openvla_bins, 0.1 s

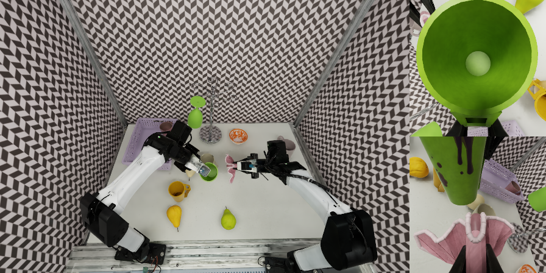R 138 128 772, -87 8 49, 0 -99 15, 18. L -31 112 744, 49 38 78, -55 83 -6, 23. Camera 879, 1 -63 -77

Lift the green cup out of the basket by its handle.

128 130 127 127 129 129 0 127 128 128 128 127 127 0
